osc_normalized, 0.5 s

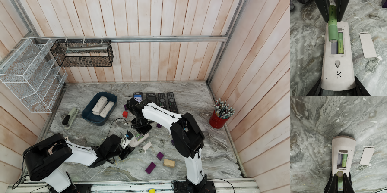R 281 -43 74, 0 10 -100, -74 -67 -6, 9. L 228 17 13, 48 -61 -63, -79 -61 0, 49. Camera -138 -68 891, 64 -1 -77, -2 -100 -1

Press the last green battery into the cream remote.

[-0.011, 0.000, -0.098, -0.029, 0.022, -0.037, 0.95, 0.000, 0.000, 0.000, 0.000, 0.000, 0.000, 0.10]
